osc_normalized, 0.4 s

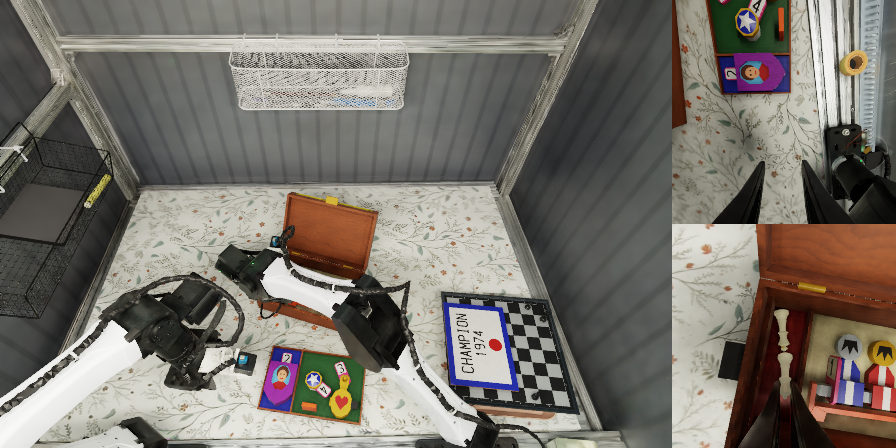R 372 84 39, 50 -10 -86, -15 -99 3, 12. L 127 181 133, -4 -20 -98, -99 17 1, 39. Camera -122 -49 882, 63 -1 -77, -2 -100 0

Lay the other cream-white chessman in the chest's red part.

[-0.001, 0.002, -0.005, -0.008, -0.005, 0.007, 0.81, 0.000, 0.000, 0.000, 0.000, 0.000, 0.000, 0.19]
